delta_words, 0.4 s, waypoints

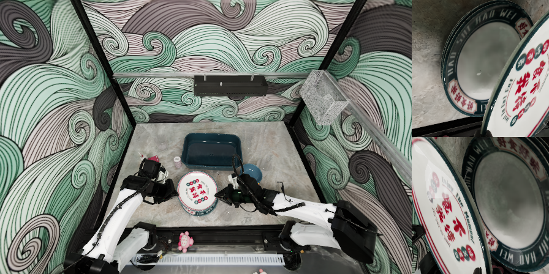R 55 773 293, -81 55 21, 52 83 -19, 10. L -136 744 289, 53 83 16, 79 -55 27, 4. Camera 884, 0 76 65, 100 0 0

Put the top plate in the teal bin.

R right 1 down 1 tipaway 0 close 10 L right 0 tipaway 0 open 20
